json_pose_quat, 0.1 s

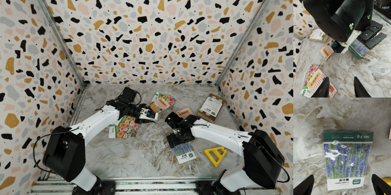R 226 -138 67, 12 -8 -99, 31 -94 12, 94. L 301 12 200, 0 -86 -51, -87 25 -42, 39. Camera -55 61 795, 64 -2 -77, -1 -100 1
{"right": {"position": [0.226, -0.138, 0.067], "rotation": [0.051, 0.984, 0.160, 0.052], "gripper": 0.094}, "left": {"position": [0.301, 0.012, 0.200], "rotation": [0.250, 0.441, -0.749, 0.426], "gripper": 0.039}}

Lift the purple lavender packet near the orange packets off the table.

{"right": {"position": [0.208, -0.142, 0.057], "rotation": [0.070, 0.986, 0.148, 0.010], "gripper": 0.095}, "left": {"position": [0.300, 0.011, 0.200], "gripper": 0.040}}
